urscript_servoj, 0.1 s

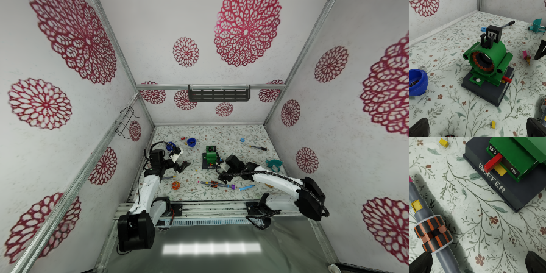R joints 47 73 44 -31 -5 0, 197 -65 95, 30 43 -85, 77 -63 -6, 89. L joints 4 56 33 -16 53 32, 262 188 188, 52 -77 -37, -83 -56 0, 93. Camera -137 65 878, 65 -1 -76, -2 -100 0
servoj([0.8278, 1.2765, 0.7709, -0.5482, -0.0955, -0.0036]) # right
rq_move(11) # right
servoj([0.0731, 0.9694, 0.5711, -0.2736, 0.9200, 0.5589]) # left
rq_move(0) # left

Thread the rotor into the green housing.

servoj([0.7627, 1.1012, 0.5462, -0.4155, -0.3373, -0.3915]) # right
rq_move(10) # right
